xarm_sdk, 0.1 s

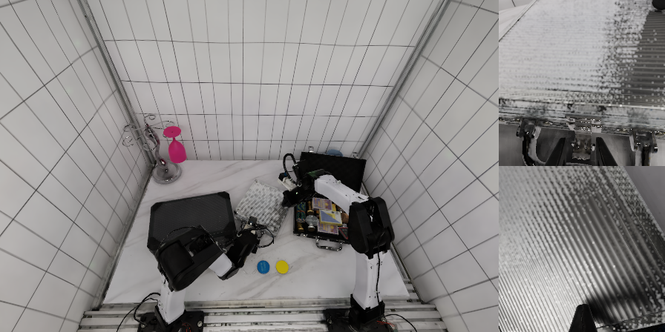R 415 -107 80, 11 42 -90, 48 -82 -32, 0. L 320 39 26, 83 -31 -46, -38 -92 -7, 25. Camera -100 76 877, 68 -3 -73, -2 -100 2
right.set_servo_cartesian([415.2, -106.7, 79.9, -160.1, -17.0, 24.2])
right.set_gripper_position(0)
left.set_servo_cartesian([320.2, 38.6, 26.5, -171.5, -62.0, -29.8])
left.set_gripper_position(225)

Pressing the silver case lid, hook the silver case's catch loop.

right.set_servo_cartesian([400.1, -116.6, 56.1, -161.1, -11.3, 24.3])
left.set_servo_cartesian([319.3, 38.7, 25.6, -171.6, -62.1, -29.7])
left.set_gripper_position(177)
